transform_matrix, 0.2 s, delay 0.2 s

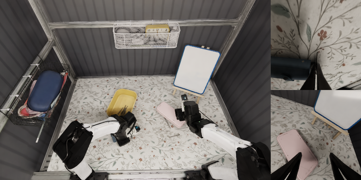R 356 -250 117, 79 -9 -61, 6 -97 23, 72. L 200 135 13, -1 2 -100, -90 -44 0, 2. Camera -102 39 890, 62 1 -78, -1 -100 -2
right matrix: 0.613 0.059 0.788 0.356 0.216 -0.972 -0.095 -0.250 0.760 0.228 -0.608 0.117; gripper: 0.072
left matrix: 0.441 -0.898 -0.008 0.200 -0.897 -0.441 0.019 0.135 -0.020 -0.002 -1.000 0.013; gripper: 0.002

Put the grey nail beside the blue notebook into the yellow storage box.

right matrix: 0.689 0.552 0.470 0.303 0.663 -0.742 -0.100 -0.201 0.294 0.381 -0.877 0.101; gripper: 0.059
left matrix: 0.451 -0.892 -0.020 0.197 -0.892 -0.451 0.014 0.138 -0.022 0.011 -1.000 0.056; gripper: 0.000
